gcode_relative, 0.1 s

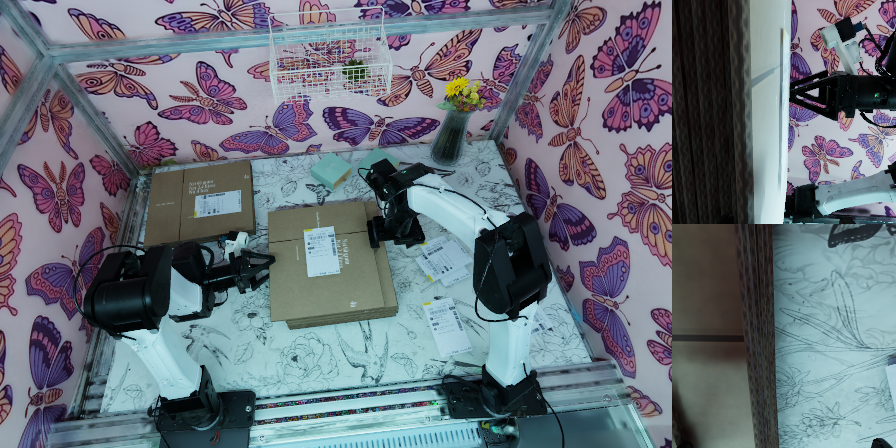R 340 -120 91, -2 4 -100, 8 -100 -4, 81. L 300 172 94, 26 -96 -7, 2 -6 100, 49. Camera -82 12 876, 53 0 -85, -4 -100 -3

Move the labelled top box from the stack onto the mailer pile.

T1 G91 G1 X-2.5 Y-1.2 Z6.3 A0.4 B0.4 C0.0 S81.2
T2 G91 G1 X-0.1 Y1.3 Z0.1 A-0.1 B0.1 C0.1 S47.9
